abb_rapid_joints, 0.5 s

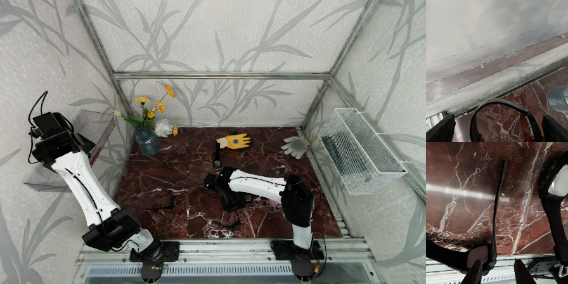R joints 60 112 87 -81 1 44, 150 -46 79, -14 -26 -96, 29 -94 21, 32. L joints 41 86 113 -75 -12 -22, 240 563 368, 34 59 -73, 91 -41 10, 88. Camera -121 63 880, 64 -1 -77, -1 -100 0
T_ROB_R: MoveAbsJ [60.3,112.5,87.2,-81.4,0.8,44.3], vmax, fine, tool0;
T_ROB_R: g_MoveTo 32.0;
T_ROB_L: MoveAbsJ [41.1,86.1,113.1,-75.3,-12.5,-22.4], vmax, fine, tool0;
T_ROB_L: g_MoveTo 87.5;

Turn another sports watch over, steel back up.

T_ROB_R: MoveAbsJ [59.8,113.2,80.0,-73.0,0.0,43.4], vmax, fine, tool0;
T_ROB_R: g_MoveTo 32.2;
T_ROB_L: MoveAbsJ [38.6,85.5,119.6,-77.5,-15.8,-22.5], vmax, fine, tool0;
T_ROB_L: g_MoveTo 87.8;
